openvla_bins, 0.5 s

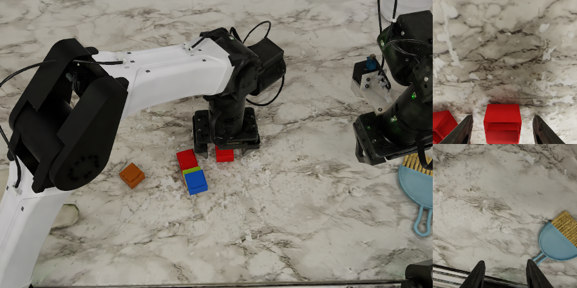R 246 10 662, -5 38 92, 95 -25 16, 48. L 15 12 785, -1 52 85, 100 -7 5, 62. Camera 697, 0 -52 -86

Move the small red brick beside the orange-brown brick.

128 128 128 128 128 128 133 128 128 128 128 128 128 63
